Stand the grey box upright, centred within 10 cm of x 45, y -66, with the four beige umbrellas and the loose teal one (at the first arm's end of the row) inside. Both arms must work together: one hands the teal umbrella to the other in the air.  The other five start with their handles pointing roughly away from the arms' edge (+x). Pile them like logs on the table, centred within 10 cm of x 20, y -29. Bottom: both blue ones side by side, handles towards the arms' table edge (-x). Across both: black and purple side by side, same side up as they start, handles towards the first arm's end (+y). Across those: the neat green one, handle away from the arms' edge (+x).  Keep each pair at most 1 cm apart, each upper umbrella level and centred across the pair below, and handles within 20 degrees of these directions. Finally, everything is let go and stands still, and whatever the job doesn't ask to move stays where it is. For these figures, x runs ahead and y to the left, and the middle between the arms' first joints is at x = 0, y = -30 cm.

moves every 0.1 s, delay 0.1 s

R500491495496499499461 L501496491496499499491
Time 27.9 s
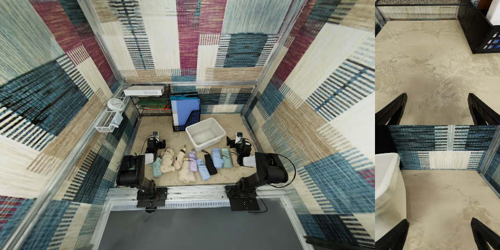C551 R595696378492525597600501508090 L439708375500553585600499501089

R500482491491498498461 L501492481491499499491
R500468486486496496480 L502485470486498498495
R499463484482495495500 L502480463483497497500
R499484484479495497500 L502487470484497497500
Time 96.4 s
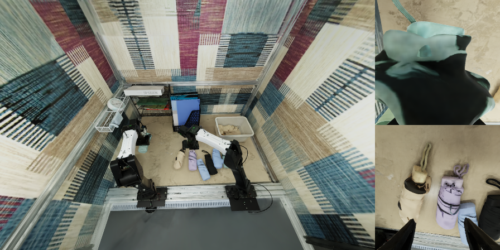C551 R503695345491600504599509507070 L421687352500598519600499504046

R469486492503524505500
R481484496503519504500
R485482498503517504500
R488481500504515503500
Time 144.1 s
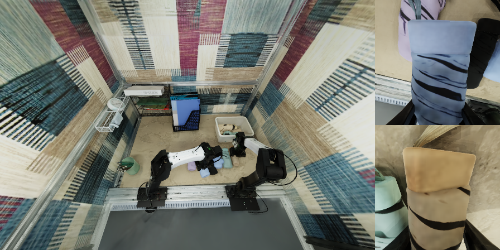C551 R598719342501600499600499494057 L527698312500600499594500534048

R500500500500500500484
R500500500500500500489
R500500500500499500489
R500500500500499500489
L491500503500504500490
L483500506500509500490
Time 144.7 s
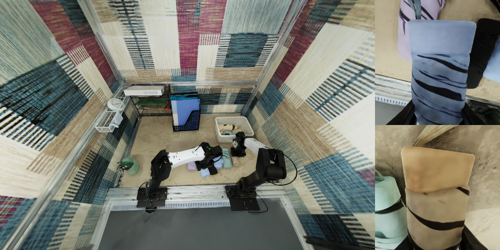C551 R598719342501600499600499494045 L527698312501600500594500533048

R500493497 L470501510500516500490
R500486495 L459499513500521500490
R499472490 L455493515501525498490
R499459486 L456491515501529496490
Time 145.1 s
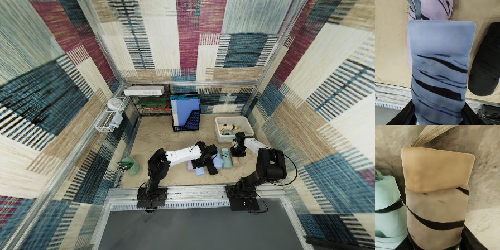C551 R598719341501600498600499494045 L519701315498600498598503521048

R499448488503499500490 L460493513501529497490
R500443492505499500490 L463496511501528498490
R499450491504499500490 L470498508501525498490
R499451492504498500490 L471498507501523498490
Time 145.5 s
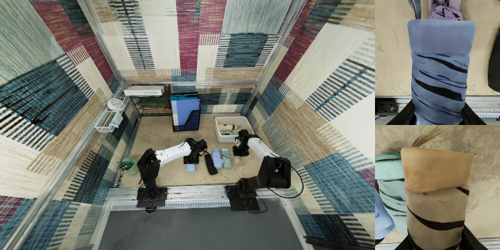C551 R598706339501600501600499494045 L506699320499600498600501497048

R499451494505497500490 L471498508501522498490
R499446497508496499490 L470497509501522498490
R499458498507497499490 L479497505501516498490
R499458499508497499490 L478497504501517498490
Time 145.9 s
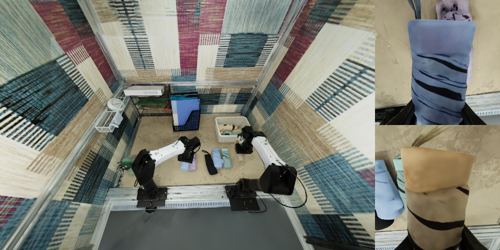C551 R598693339501600506600499495045 L497700323499600498598500479048

R499457500508496499490 L476498504501518498490
R499450503510495499490 L470499506500519498490
R499448510512491498490 L464499509500523498490
R499451513512487497490 L461499510500527498490
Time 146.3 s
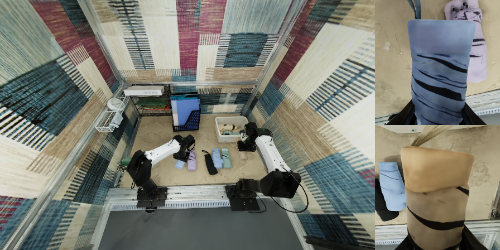C551 R598682340502599511600498498045 L489700326499600498593500464048

R499466520509481496490 L458500511500530498490
R499479525507477495490 L458500511500532498490
R499491531504474494490 L459500510501533498490
R499494535505472494490 L459500510501534497490
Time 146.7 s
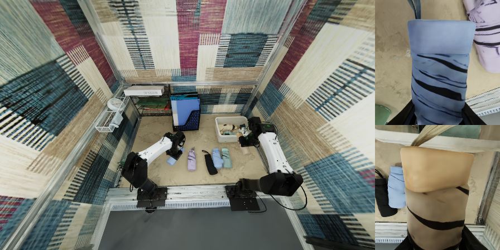C551 R599674345502598518599495513045 L475700332499600498583500444048

R499491540507470493490 L459500510501535497490
R498488542509469493490 L460500511501535497490
R497488543509469493490 L461501510501535497490
R497489543509469493490 L462502510501535498490
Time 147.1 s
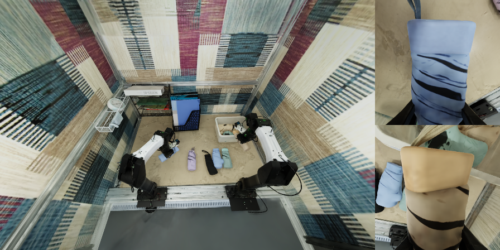C551 R599675354502598517592491539045 L460700337499600498564499424048

R497489542509469493490 L461502510500535498490
R497489542509469493490 L462503510500535498490
R497488542509469493490 L462503511500535498490
R496489543509469492490 L463503514500535497490
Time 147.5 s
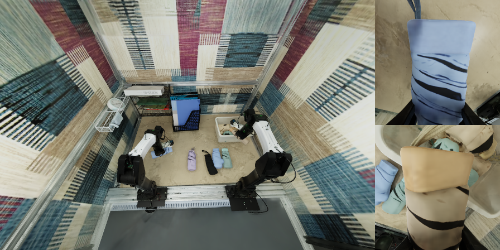C551 R599676365502598520577486562045 L445701341498600498541499409048

R495489543508469492490 L463501518501535497490
R495489542508469492490 L463500520502535497490
R496489542508470492490 L467500518502533497490
R497489540508470492490 L470500515501531497490
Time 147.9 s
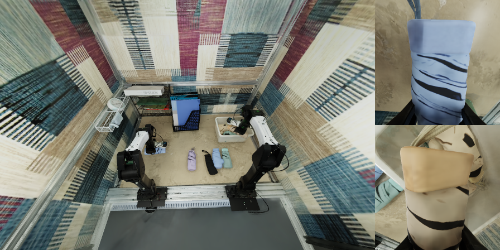C551 R599677376502597523556480581045 L431702346498600497513497401048

R496489540508470492490 L479500511501525497490
R495489540508469491490 L486500508501520497490
R495490540507469491490 L495499503501514497490
R495490539507470491490 L500499502501509497490
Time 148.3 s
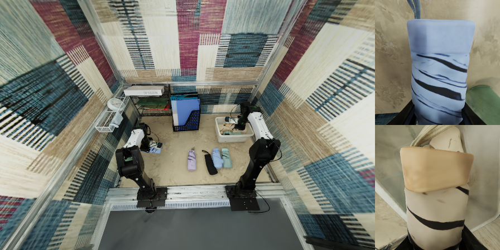C551 R600678387502597526531475592045 L423702350497600497491497400048

R497497534504473492490 L502499501501505497490
R499504527501476494490 L503499501501502497490
R502517517496482496490 L503499501501501497490
R505527511493487498490 L503499501501500497490
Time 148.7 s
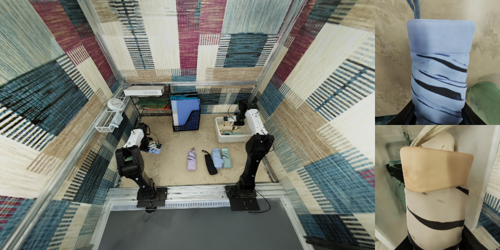C551 R600680398502596527506473596045 L423702350497600497486497401048

R503519505495491499490 L503499501501500497490
R504518503495495500490 L503499501
R504515502495497501490 L503499501
R503516503495498501490 L502499501
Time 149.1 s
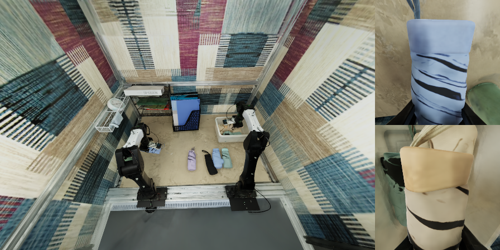C551 R602691399502598518498482598045 L423702350499600498485498401048

R502511503497498501490
R500509501497498501490
R499505501498498501490
R499506501497499501490
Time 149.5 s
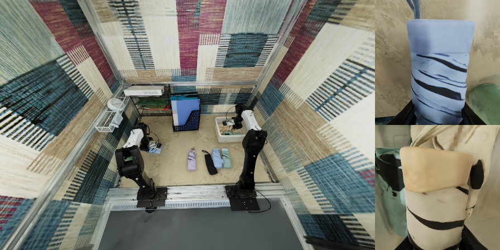C551 R603697399501599512497488599045 L423702350500600498485498401048

R499507502497499501490
R499506501
R499505501498499501490
R499507501
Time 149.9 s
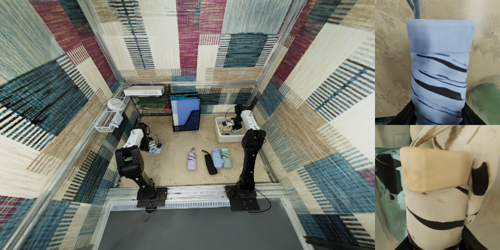C551 R603699399501600509497491600045 L423702350500600498485498401048

R499510501497499501490
R499511501497499501490
R498510502497499501490
R498509503
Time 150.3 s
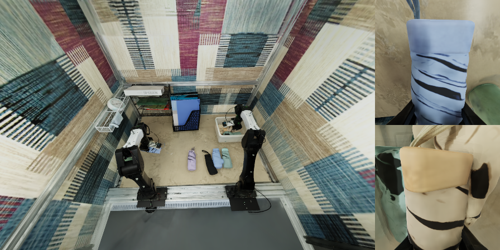C551 R603700399501600507497493600045 L423702350500600498485498401048

R498509503
R498508503
R498508503
R498508503
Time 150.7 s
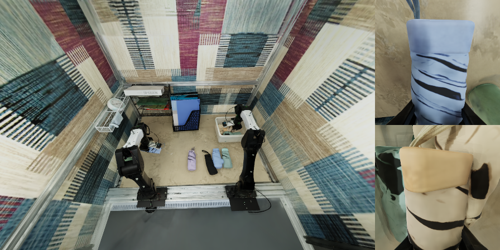C551 R603700399501600506497494600045 L423702350500600498485498401048

R498508503
R498508502
R498507502
R498507502
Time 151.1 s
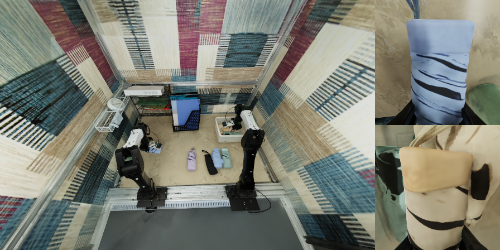C551 R603701398501600505497495600045 L423702350500600498485498401048

R498507502
R498507502
R498507502
R498507502
R499507502
R499506502
R498507502
R498506502
R498506502
R499506502500500501519
R498506502500500501519
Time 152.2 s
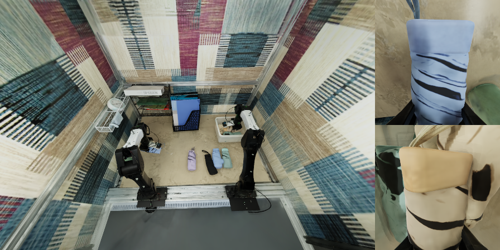C551 R603701398501600505497495600047 L423702350500600498485498401048

R498506502500500501512
R498500500
hold
R500499499
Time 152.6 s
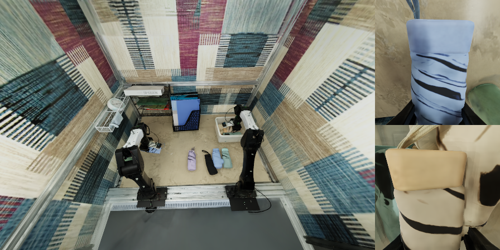C551 R603703399500600505497495600062 L423702350500600498485498401048

R500487498503500500500
R499476497506500500500
R499457498511500500500
R499439499516500499500
